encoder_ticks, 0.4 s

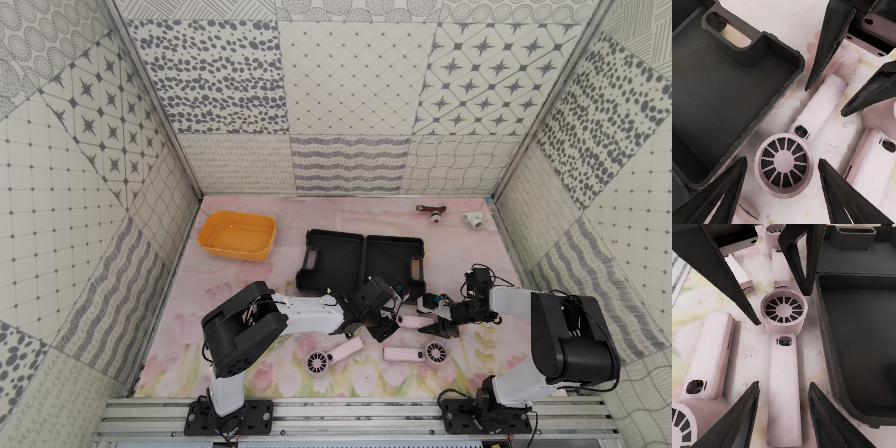R joints -4 90 34 -31 -49 -87, 228 -193 35, 9 76 -65, 99 -11 0, 49. L joints -59 107 60 -5 0 1, 235 -86 52, 31 -54 -78, -86 -51 1, 77. Camera -120 62 886, 64 -1 -77, -1 -100 1
2008,3075,2440,1698,1488,1062,49,1374,3262,2728,1996,2043,2062,77

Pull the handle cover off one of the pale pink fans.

2013,3103,2432,1738,1487,1076,50,1374,3302,2726,2039,2045,2062,78
